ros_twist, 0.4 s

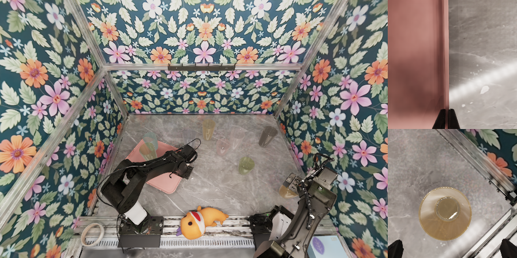R 122 -418 159, 37 -34 -87, -68 -73 0, 93. L 249 117 48, 20 -9 -98, -44 -90 -1, 4. Camera -119 63 888, 63 0 -78, -1 -100 0

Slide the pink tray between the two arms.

right_twist: {linear: {x: 0.000, y: 0.000, z: 0.000}, angular: {x: 0.00, y: 0.00, z: 0.00}}
right_gripper: {position: 0.093}
left_twist: {linear: {x: -0.026, y: -0.115, z: 0.000}, angular: {x: 0.01, y: 0.01, z: 0.27}}
left_gripper: {position: 0.000}
